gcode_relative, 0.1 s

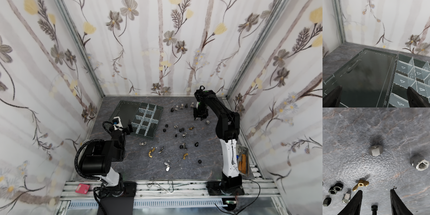R 442 -219 81, -5 -1 -100, -13 -99 2, 40. L 377 323 132, 98 10 -16, 12 -98 12, 93. Camera -125 80 907, 63 -2 -77, -1 -100 2

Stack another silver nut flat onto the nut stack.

T1 G91 G1 X-2.1 Y14.2 Z-0.3 A0.0 B0.0 C-1.4 S39.8
